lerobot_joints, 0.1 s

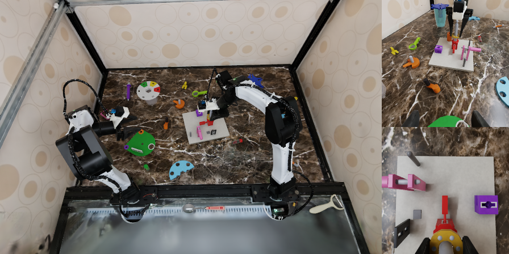R joints 27 119 94 -56 -28 -74, 353 -44 89, -8 49 -87, 98 21 3, 36. L joints 32 93 60 -78 66 113, 268 286 178, 35 -86 -37, -93 -37 0, 56. Camera -150 43 923, 47 1 -88, -2 -100 -2
{"right_j1.pos": 26.6, "right_j2.pos": 119.4, "right_j3.pos": 94.3, "right_j4.pos": -55.6, "right_j5.pos": -27.8, "right_j6.pos": -74.2, "right_grip.pos": 38, "left_j1.pos": 32.1, "left_j2.pos": 93.1, "left_j3.pos": 59.8, "left_j4.pos": -78.0, "left_j5.pos": 66.3, "left_j6.pos": 113.0, "left_grip.pos": 60}

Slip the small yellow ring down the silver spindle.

{"right_j1.pos": 26.6, "right_j2.pos": 120.7, "right_j3.pos": 93.4, "right_j4.pos": -54.4, "right_j5.pos": -27.8, "right_j6.pos": -74.4, "right_grip.pos": 0, "left_j1.pos": 32.1, "left_j2.pos": 93.1, "left_j3.pos": 59.8, "left_j4.pos": -78.0, "left_j5.pos": 66.3, "left_j6.pos": 113.0, "left_grip.pos": 60}
